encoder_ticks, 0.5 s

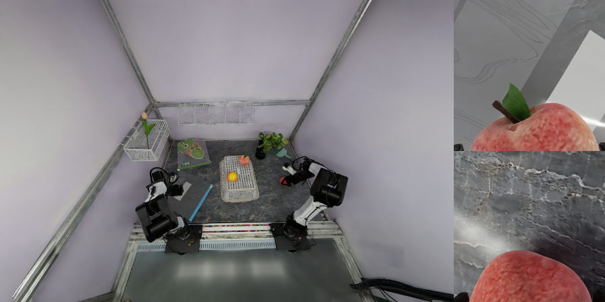R joints -28 104 64 -54 -25 -56, 293 -377 39, 14 41 -90, 47 -83 -31, 90. L joints 31 79 39 -37 10 27, 233 405 39, 29 -5 -96, 5 -100 6, 90. Camera -115 66 884, 64 -2 -77, -2 -100 0
1731,3233,2775,1432,1761,1413,90,2399,2944,2497,1624,2166,2353,90

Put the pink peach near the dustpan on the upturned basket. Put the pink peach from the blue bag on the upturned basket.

1733,3236,2775,1434,1760,1415,52,2398,2944,2496,1624,2161,2350,52
